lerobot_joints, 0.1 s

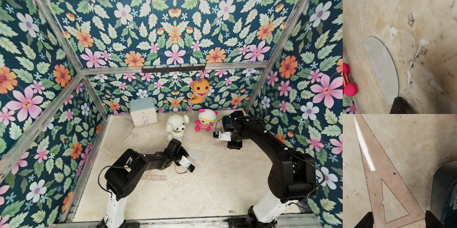R joints 2 100 79 -55 4 -73, 377 -307 108, 24 -6 -97, 93 -26 25, 60. L joints -40 119 63 13 15 96, 358 -53 11, 37 -65 -67, -44 51 -74, 0. Camera -47 37 824, 69 0 -73, -3 -100 -3
{"right_j1.pos": 2.3, "right_j2.pos": 99.7, "right_j3.pos": 79.1, "right_j4.pos": -54.9, "right_j5.pos": 4.0, "right_j6.pos": -73.2, "right_grip.pos": 65, "left_j1.pos": -40.5, "left_j2.pos": 118.5, "left_j3.pos": 62.5, "left_j4.pos": 13.1, "left_j5.pos": 14.9, "left_j6.pos": 96.0, "left_grip.pos": 0}

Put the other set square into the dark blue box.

{"right_j1.pos": -1.9, "right_j2.pos": 104.2, "right_j3.pos": 87.2, "right_j4.pos": -53.6, "right_j5.pos": 2.2, "right_j6.pos": -80.3, "right_grip.pos": 21, "left_j1.pos": -40.7, "left_j2.pos": 118.1, "left_j3.pos": 64.3, "left_j4.pos": 15.9, "left_j5.pos": 16.1, "left_j6.pos": 96.5, "left_grip.pos": 0}
